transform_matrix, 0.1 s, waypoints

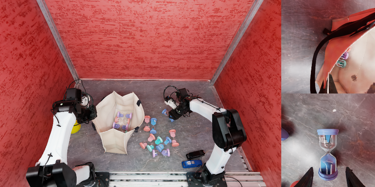R 375 -177 62, 24 22 -95, 65 -76 -1, 54. L 278 294 206, 41 -24 -88, 20 -92 34, 2. Camera -120 58 888, 63 -2 -77, 0 -100 2
right matrix: 0.718 0.655 0.237 0.375 0.616 -0.756 0.221 -0.177 0.324 -0.012 -0.946 0.062; gripper: 0.054
left matrix: 0.892 0.198 0.405 0.278 0.314 -0.918 -0.242 0.294 0.324 0.343 -0.882 0.206; gripper: 0.002

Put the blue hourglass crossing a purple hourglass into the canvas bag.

right matrix: 0.712 0.660 0.242 0.384 0.620 -0.752 0.224 -0.169 0.329 -0.009 -0.944 0.031; gripper: 0.055
left matrix: 0.896 0.195 0.398 0.278 0.307 -0.921 -0.241 0.294 0.319 0.338 -0.885 0.206; gripper: 0.000
